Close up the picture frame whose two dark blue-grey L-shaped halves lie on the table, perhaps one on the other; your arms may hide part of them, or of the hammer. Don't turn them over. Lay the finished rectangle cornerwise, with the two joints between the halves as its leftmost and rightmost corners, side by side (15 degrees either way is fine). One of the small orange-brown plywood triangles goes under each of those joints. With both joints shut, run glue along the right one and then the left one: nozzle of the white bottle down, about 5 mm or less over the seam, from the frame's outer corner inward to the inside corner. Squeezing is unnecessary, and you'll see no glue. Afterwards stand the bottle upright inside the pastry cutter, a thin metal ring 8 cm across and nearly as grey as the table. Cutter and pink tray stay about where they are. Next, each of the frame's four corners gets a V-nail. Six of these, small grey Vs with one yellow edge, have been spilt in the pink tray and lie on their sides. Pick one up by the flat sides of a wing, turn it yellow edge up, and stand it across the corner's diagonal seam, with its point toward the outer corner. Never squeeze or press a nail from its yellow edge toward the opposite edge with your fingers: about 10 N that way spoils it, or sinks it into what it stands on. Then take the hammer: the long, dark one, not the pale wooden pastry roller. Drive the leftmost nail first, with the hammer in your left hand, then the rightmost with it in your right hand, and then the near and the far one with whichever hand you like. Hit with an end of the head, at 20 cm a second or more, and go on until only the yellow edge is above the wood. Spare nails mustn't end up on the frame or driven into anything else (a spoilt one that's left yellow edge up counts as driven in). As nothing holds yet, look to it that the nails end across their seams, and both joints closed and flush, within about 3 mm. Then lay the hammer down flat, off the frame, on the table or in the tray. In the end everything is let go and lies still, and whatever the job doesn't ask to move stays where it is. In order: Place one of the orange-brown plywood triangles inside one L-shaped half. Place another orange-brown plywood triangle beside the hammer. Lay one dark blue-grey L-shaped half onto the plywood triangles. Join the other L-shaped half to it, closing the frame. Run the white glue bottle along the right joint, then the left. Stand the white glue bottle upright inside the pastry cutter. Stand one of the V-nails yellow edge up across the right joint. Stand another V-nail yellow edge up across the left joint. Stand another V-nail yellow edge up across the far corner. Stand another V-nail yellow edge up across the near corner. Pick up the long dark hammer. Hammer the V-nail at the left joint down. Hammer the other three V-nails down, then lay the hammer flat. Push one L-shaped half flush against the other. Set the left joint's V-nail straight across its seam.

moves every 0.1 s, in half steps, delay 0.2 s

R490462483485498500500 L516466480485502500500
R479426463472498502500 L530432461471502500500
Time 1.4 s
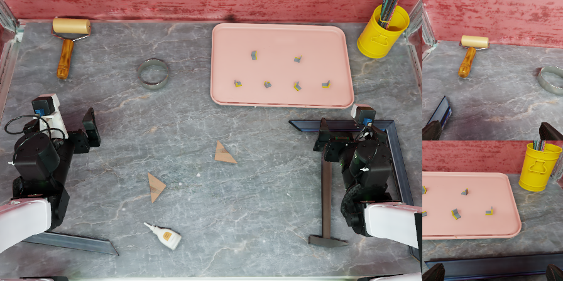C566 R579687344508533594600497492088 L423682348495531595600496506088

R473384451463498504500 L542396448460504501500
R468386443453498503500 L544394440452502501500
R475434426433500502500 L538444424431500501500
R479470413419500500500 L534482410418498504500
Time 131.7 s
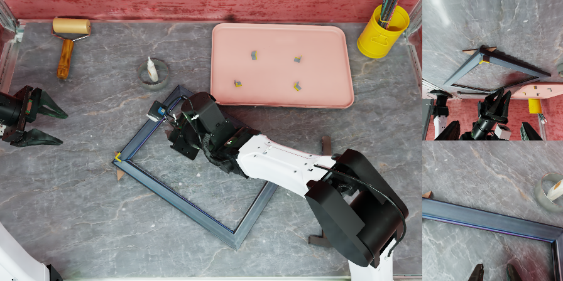C566 R481693344440567544541479589017 L425674331567575498501502600054

R651486539504448437500
R655498538500448435505
R659516535496448432505
R663534532491452429500
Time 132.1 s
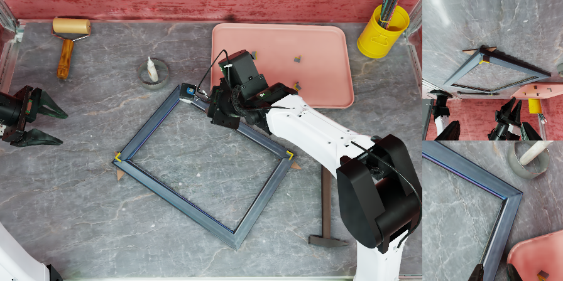C566 R504688357455580539517464592018 L425674331567575498501502600054

R668534531492454427500
R669524536494454427500
R670516538493454429500
R669512542493456429500
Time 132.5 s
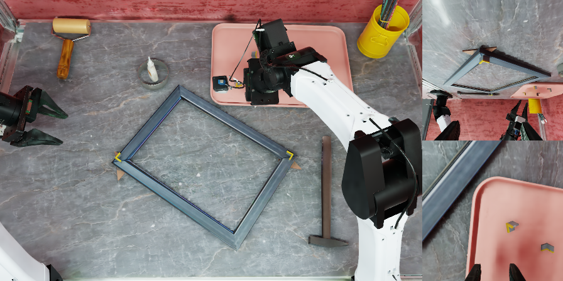C566 R527691369475590535488461591021 L425674331567575498501502600054

R648516530491460437500
R622520516491464445500
R576532495488474463500
R541540487488482478500
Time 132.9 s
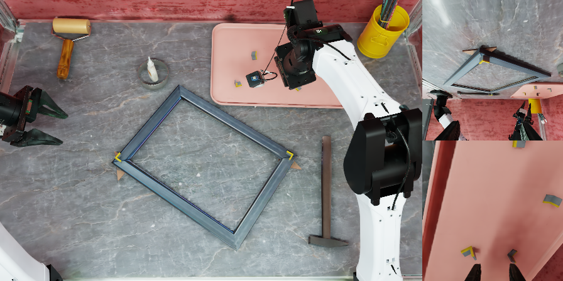C566 R551692381498593536462466586021 L425674331567575498501502600054

R520530483489488488500
R513522483490492493500
R512516480489494495500
R509512482491496495500
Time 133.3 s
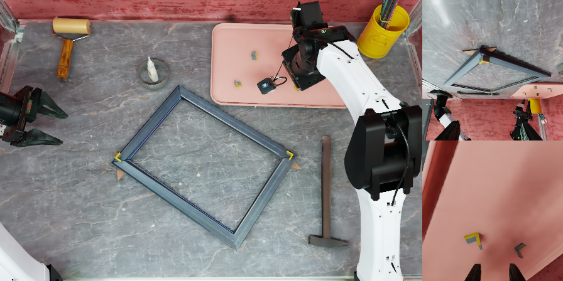C566 R557696382505594535452472583021 L425674331567575498501502600054

R510512480490498497500
R510512480488498497500
R509510482490498497500
R508506486492498498500
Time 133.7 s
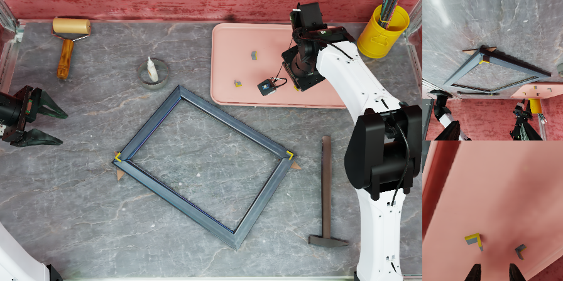C566 R557696382505594534451473583021 L425674331567575498501502600054

R507504491
R504502493
hold
hold
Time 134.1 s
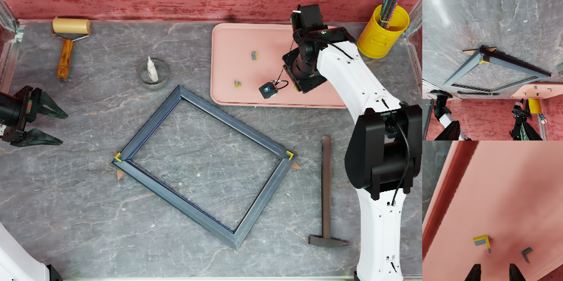C566 R558697380506595531450476583021 L425674331567575498501502600054

hold
hold
R501512502
R505522505498500499500
R505528505
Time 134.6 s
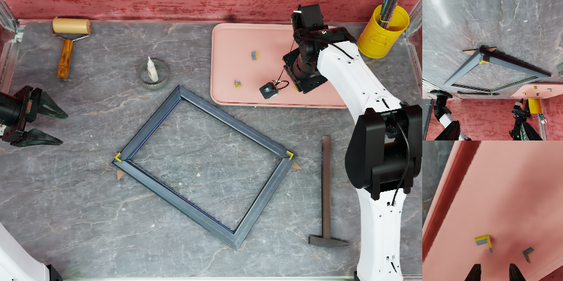C566 R558697380506595531450476583021 L425674331567575498501502600054

R506528508496500499500
R504514509
R501508513
R499502516
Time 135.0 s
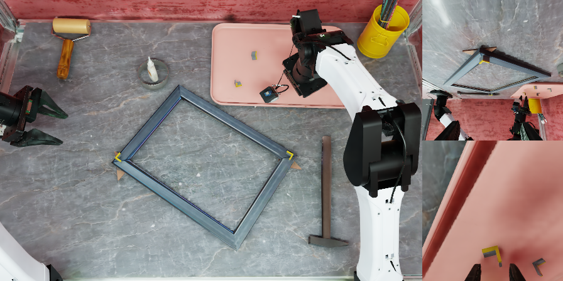C566 R559702379507596527450480584022 L425674331567575498501502600054

R498502520504500501500
R499506518
R499504518
R498498514
